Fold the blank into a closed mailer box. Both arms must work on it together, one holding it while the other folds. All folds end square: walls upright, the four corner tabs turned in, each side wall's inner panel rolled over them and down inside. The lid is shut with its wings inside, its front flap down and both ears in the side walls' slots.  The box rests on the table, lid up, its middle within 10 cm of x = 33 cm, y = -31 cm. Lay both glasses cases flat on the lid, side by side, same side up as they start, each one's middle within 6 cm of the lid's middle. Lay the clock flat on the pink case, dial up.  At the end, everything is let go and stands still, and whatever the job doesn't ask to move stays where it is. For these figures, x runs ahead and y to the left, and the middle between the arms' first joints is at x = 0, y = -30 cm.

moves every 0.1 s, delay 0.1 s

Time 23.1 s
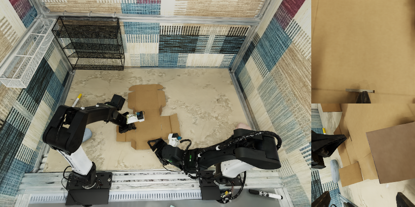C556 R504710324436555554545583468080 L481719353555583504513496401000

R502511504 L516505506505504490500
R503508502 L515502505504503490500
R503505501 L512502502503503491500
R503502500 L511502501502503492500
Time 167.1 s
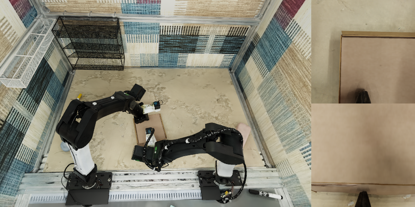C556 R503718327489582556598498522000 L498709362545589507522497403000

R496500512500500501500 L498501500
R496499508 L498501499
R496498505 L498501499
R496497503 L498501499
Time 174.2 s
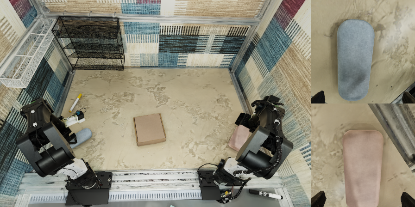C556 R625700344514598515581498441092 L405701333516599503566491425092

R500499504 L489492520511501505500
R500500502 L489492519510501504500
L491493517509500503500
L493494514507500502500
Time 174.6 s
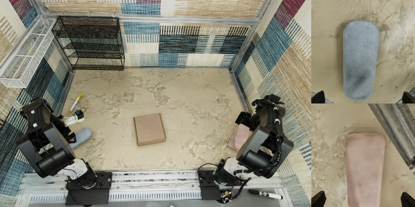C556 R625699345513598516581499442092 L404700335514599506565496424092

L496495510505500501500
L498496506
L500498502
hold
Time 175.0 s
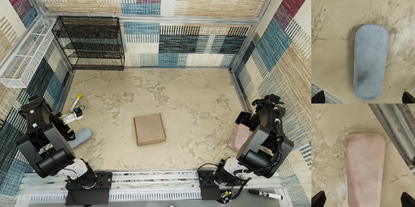C556 R625699345513598516581499442092 L402699338513599512565501424092

hold
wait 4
R503514503503500498500 L498516502502502502500
R506528506506500496500 L496532505504505504500
R503542501504500497500 L499545501503505503500
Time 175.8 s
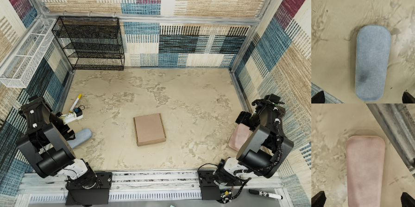C556 R625701346514597518581499442092 L402700338512598513564502424092

R500547496 L501548499501504502500
R500541497501501499500 L501542500
R500536498501501500500 L500539500499502500500
R499528497500501500500 L502532499498502499500
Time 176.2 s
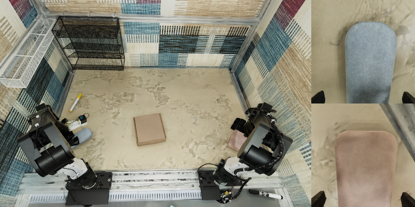C556 R624714344514597518582499442092 L403713337512598513562503422092

R498525495499501501500 L503528497497501499500
R497516495 L504520496
R497511495 L504514496
R497507495 L503510497
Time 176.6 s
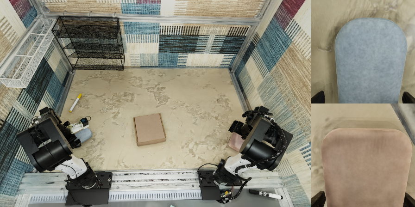C556 R625720344514597518582499442092 L403719337512598513562503422092

R497507494 L503509496497501499500
R496507493498501502470 L504509495497501498461
R495507492498501502470 L504508495497501499461
R496506493498501502485 L503505496498501499480
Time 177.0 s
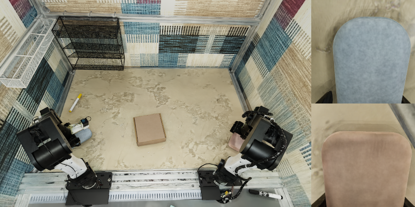C556 R625720345515597519582499442074 L403720337512598512562502422068

R496506494498501502493 L502503497498500500492
R496505494498500502493 L502503497498500500492
R495505494498500502492 L502503497498500500492
R495505494 L502503497
R495505494 L502503497
R496505494 L502503497
R496506494 L502503497
R496505494 L502503497
R495505494 L502503497
R495505494 L502503497
R495505494 L502503497
R488495486494497505490 L502503497
R482484478490493508490 L502503497
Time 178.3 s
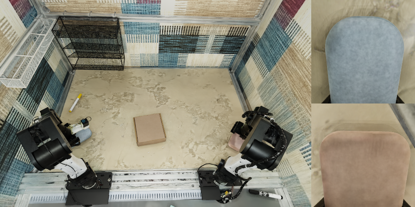C556 R625720345515597519582499442070 L404720336512598512562502421062

R484464484493493506490 L502503497
R490446494497494503490 L502503497
R488443511503495498490 L502503497
R481448520505496497490 L502503497
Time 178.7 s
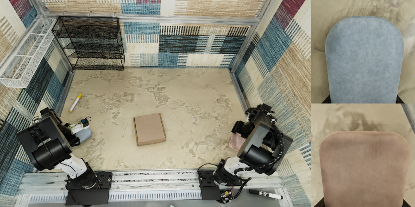C556 R622711342510598514584499446070 L404720336512598512562502421062

R457466525502492498490 L502503497
R443477528500491499490 L502503497
R434481533500490499490 L502503497
R434481535501492499490 L502503497
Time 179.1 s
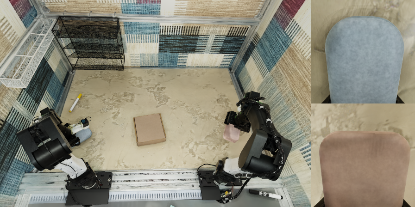C556 R606702352508598519592500461070 L404720336512598512562502421062

R434482534502493498490 L502503497
R433485531502493498490 L502503497
R430487524502493498490 L502503497
R429487519502493498490 L502503497
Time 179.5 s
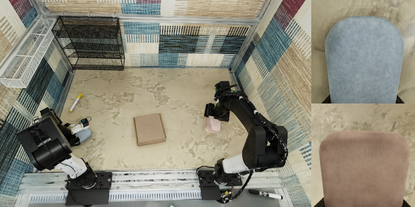C556 R581699362504598520598501478070 L404720336512598512562502421062

R427489511503493498490 L502503497
R427490505503493498490 L502503497
R427492497503492498490 L502503497
R427493493503492497490 L502503497
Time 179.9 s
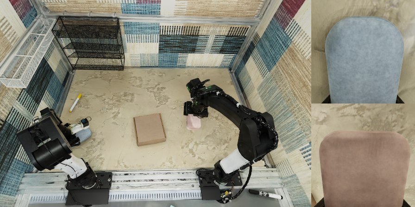C556 R554698364500598520600501494070 L404720336512598512562502421062

R427494489503491497490 L502503497
R427495487503491498490 L502503497
R429494491504491500490 L502503497
R431493495505491501490 L502503497
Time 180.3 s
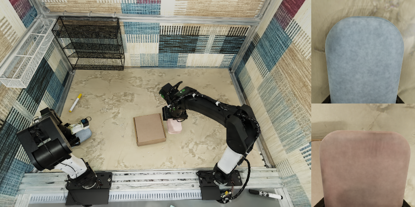C556 R527699359498598520599500511070 L404720336512598512562502421062

R447499500506494501490 L502503497
R462505503506497501490 L502503497
R484514504504500500490 L506503492496499497490
R495517507504502499490 L510503486493497495490
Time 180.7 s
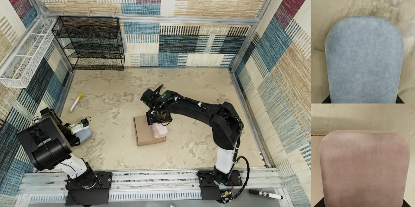C556 R510702356494598520598501521070 L404720336512598512562502421062

R501516506504502498490 L512490484492492495490
R504517503502502497490 L513477482491486494490
R503510504503502498490 L511459488493478496490
R501504504503502499490 L502442501498473500490
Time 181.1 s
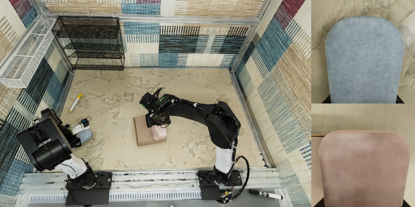C556 R510707356495598521598500521070 L406719333516598507567495426062

R502504503502502498515 L504439519503468505490
R503503502501502498515 L513446526504464505490
R507503501501502496511 L538462529502465502490
R512503500501503494500 L552472532501464501490
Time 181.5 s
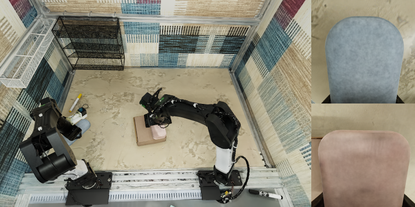C556 R510708356495597522598500520084 L410704339509599513583499445062

R510484496505501495500 L562476536502464501490
R506464492508498498500 L563476538504461501490
R500452480509487500508 L564478534505459501490
R495443471510478504508 L566482530505458501490
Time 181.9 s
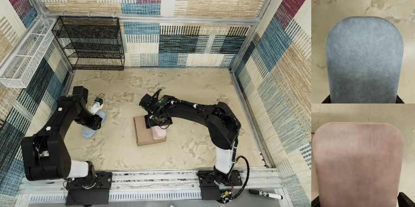C556 R511705354498597524598497522086 L433699348506599512593499465062

R497451451507465503505 L569486520505459501490
R501466434504454499500 L571488514506460501490
R502477421501446496500 L572490506506462501490
R500480415500441497500 L573491502506465501490
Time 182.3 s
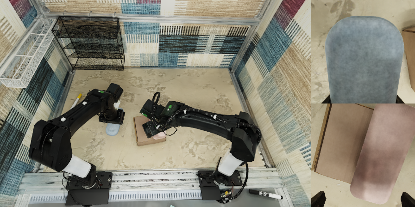C556 R508692338484595527585499553092 L460698351501599512600501490062

R499480415500439499500 L571491503507471499490
R499481415501438501500 L569491506508476497490
R503486417501438502500 L550497509508481497490
R507491418500438502500 L534504511508486498490
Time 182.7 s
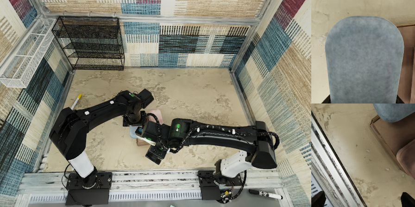C556 R507687311472595514538498593092 L485700349498599513600500509062

R514498419500438502500 L514511510506490499490
R517502420500438503500 L503515511506492500490
R525510421500438503500 L497514509505495501490
R527514423499439504500 L495513507503496502490
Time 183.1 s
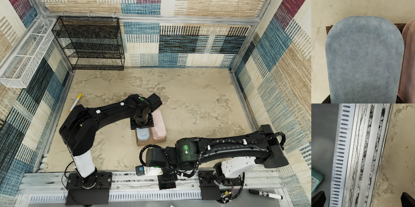C556 R511689285471596495475498597092 L491705348497599514598500517062

R531518426498442503500 L498505509504497501490
R532519429498445502500 L497503508503498501490
R527515442497456502500 L497503506503498502514
R522512454497465501500 L497503506502498502514
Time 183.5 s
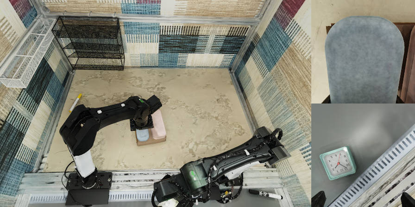C556 R523697262481596480425499566092 L490707348497599515598500519063

R511506474498480501500 L491502503502497504510
R505501485498489501500 L485499502501496507500
R501498493498495501500 L489479499505497506500
R501498495498496500500 L494460497509498505500
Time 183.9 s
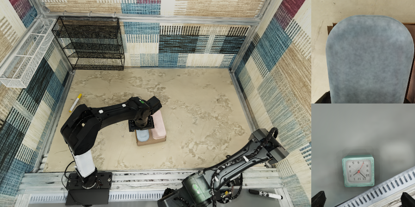C556 R526700254486596476413499549092 L489709348494599515598503520074

R501498496498497500500 L502448499512500501500
R502498496498497500500 L509440501514501497500
R501497496 L505453504511500497500
R501498497 L499470504507499499500
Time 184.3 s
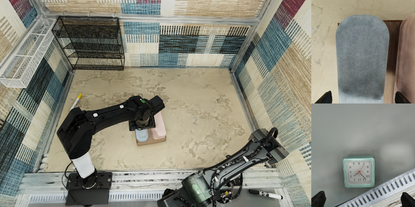C556 R527700253486596475412499547092 L491698347494597522598502519074

R500498498 L495484503504498501500
R500498499 L496487503504498501500
L497487504504499500500
L498487505504499500500
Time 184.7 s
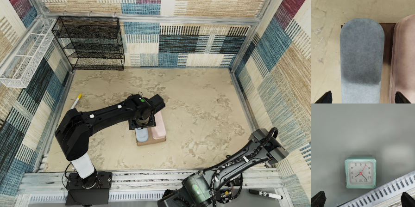C556 R527700253487596474411500546092 L491696347493597524598502519074

L500487504504499499500
L501488504503500498500
L500492502
L500496500
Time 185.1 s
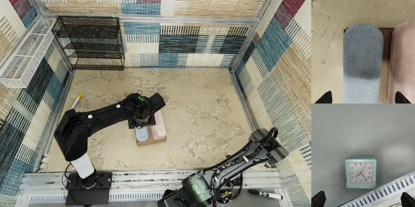C556 R527700253487596474411500546092 L490693348493596526598502520074

hold
hold
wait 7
R494513494498499503500 L484496502500508501500
R490526488497497506500 L467492504500516503500
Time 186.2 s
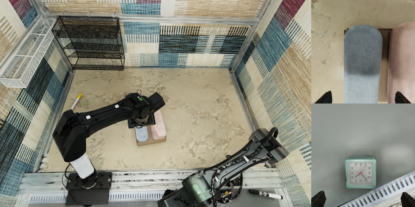C556 R527700253486595474411500546092 L490692348494596527598501519074

R493539489498497504500 L445486505501519502500
R499548494 L432481506502518501500
R500545498500498499500 L430481507503514500500
R501539500500499499500 L432483508503511500500
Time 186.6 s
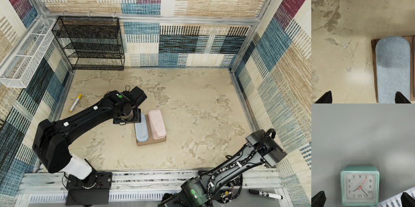C556 R526710251484595472410498544092 L471686350496595531600502508074

R502531500500499499500 L445489506501508500500
R504527502501499498500 L457495504500505500500
R505520502 L480501500498505500500
R504515502 L494505498498505499500
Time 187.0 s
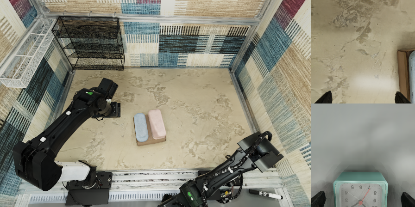C556 R527717251485595473410499544092 L452680353496593536600502507074

R504512502501499498460 L502507497498504499500
R505511503501499497460 L503506497498503499500
R506511503501499497478 L503505498
R507512504502499497491 L503504499
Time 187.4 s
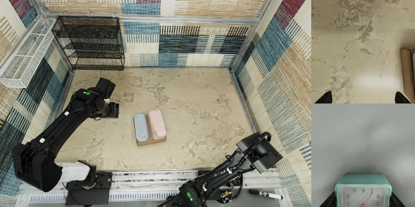C556 R526718250484595472410498544061 L451680353496594535600503504074

R507512504502499497491 L502504499
R507512504502500497491 L502503500
R511513508503503494490 L501502501
R516515512505507491490 L501500501
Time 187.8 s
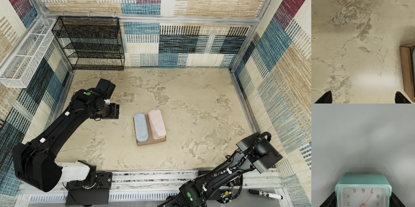C556 R526718250484595472410498544061 L451681352497594533600502503074

R518504515506515490490
R520492518507523489490
R517473516507529491490
R511454513506533495490
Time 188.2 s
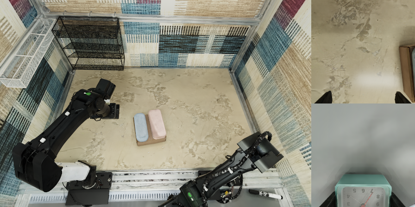C556 R529717252487596476416502554061 L451681352498594534600501503074

R494440510503535501490
R484435512501537505490
R477449529501540504490
R472461543501542502490
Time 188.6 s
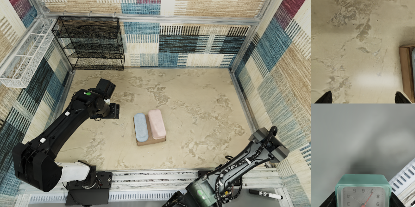C556 R527700253479596481435501576061 L451681353498594534600501503074

R466474561502547501490
R461479570502549501490
R461483575503550501490
R462487577503549500490
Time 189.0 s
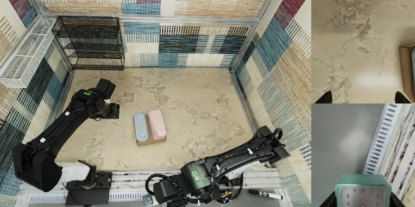C556 R516692270472596491476502597061 L451681353498594534600501503074

R470488579503549501490
R476489581503549502490
R486490584503549502490
R492491585503549502490
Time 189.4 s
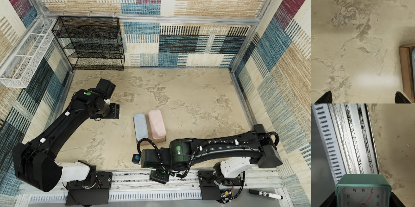C556 R507690294473596506527501596061 L451681353498594534600501503074

R501494586503548501490
R507495585503548500490
R511496585503548500490
R513497584503548499490
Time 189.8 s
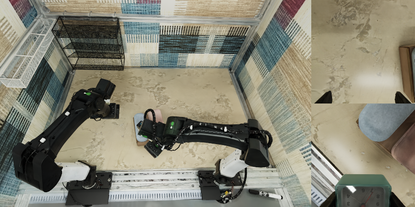C556 R506690321480596518569501572061 L451681353498594534600501503074

R511496582504544500490
R508495581505541501490
R504498566506531502490
R502501552506524502490
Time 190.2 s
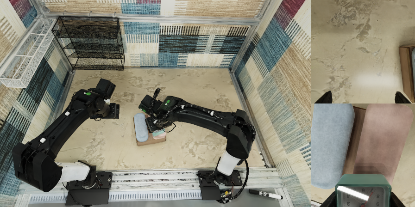C556 R509691346489596525594501535061 L451681353498594534600501503074

R503509530505514500490
R502513517504508500490
R503514510504505499490
R507516507503505497490
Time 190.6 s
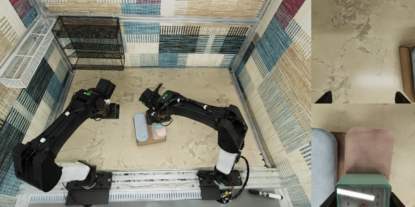C556 R509695354492596527597501523061 L451681353498594534600501503074

R507512506502504497490
R508512504501504497490
R508511503500503497514
R508511502500503496513
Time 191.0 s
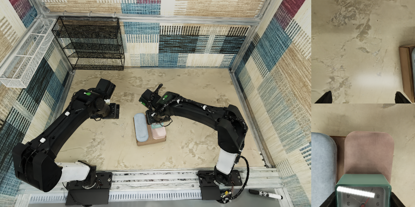C556 R509695355492595530597502522062 L451681353498594534600501503074

R508510502500503496510
R506506504501503498500
R505503504501503498500
R504501504502502499500
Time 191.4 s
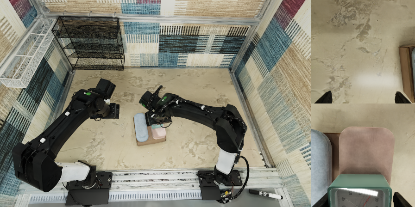C556 R510698354494596528598500522073 L451681353498594534600501503074

R506499503502503497500
R510499502502503495500
R509484497504502497500
R507468491507500499500
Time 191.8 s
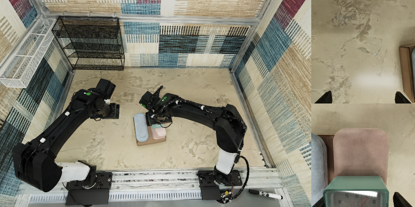C556 R511698355496595530598498519073 L451681353498594534600501503074

R508457488508499501500
R508446485509497504500
R521451491506499504500
R535461498503501503500
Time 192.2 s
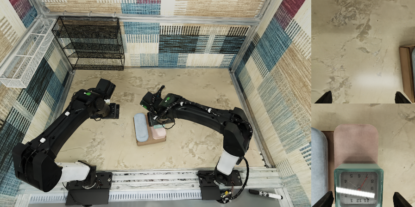C556 R514690352497594535598496519073 L451681353498594534600501503074

R553471504501503501500
R568480506499505499500
R571482505498505499500
R567482504498505500500
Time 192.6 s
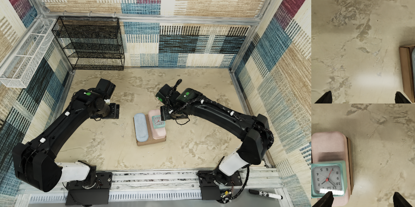C556 R531682355499593538599497510073 L451681353498594534600501503074

R552484503499504501500
R540488500499502501500
R520493497
R506496494498496502500
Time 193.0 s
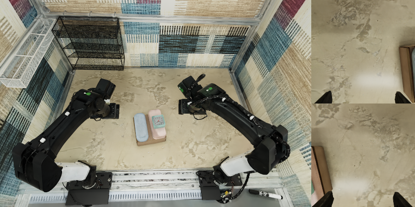C556 R549678359503593538600497499073 L451681353498594534600501503074

R499496493499495502500
R498496493499496502500
R498496493499496502500
R499495494500497502500
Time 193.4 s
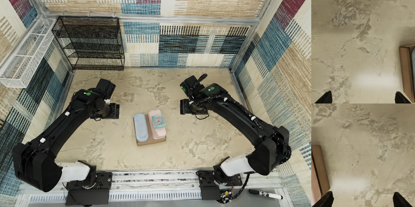C556 R550678359503593537600497500073 L451681353498594534600501503074

R499495495
R500496497
R499499498
hold
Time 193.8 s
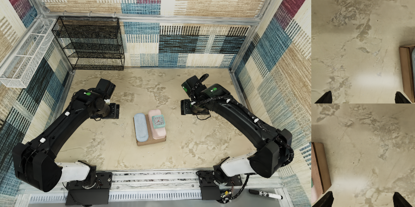C556 R550677357500593537600499502073 L451681353498594534600501503074

hold
hold
hold
hold
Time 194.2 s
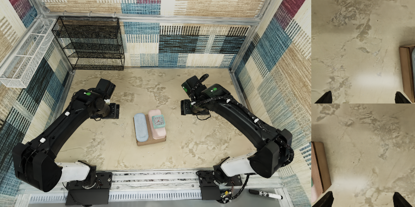C556 R550677357500593537600499502073 L451681353498594534600501503074

hold
hold
hold
hold
